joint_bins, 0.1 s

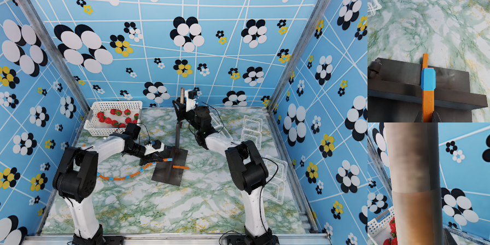R joints 25 123 83 44 -14 18, 550 -2 261, 77 63 7, 62 -73 -29, 22. L joints -15 112 72 -34 54 70, 339 73 94, -8 -82 -57, -100 7 4, 11. Camera -91 -39 909, 62 0 -78, 0 -100 -1

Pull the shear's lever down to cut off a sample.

127 138 137 125 132 132 83 116 127 127 138 119 113 18
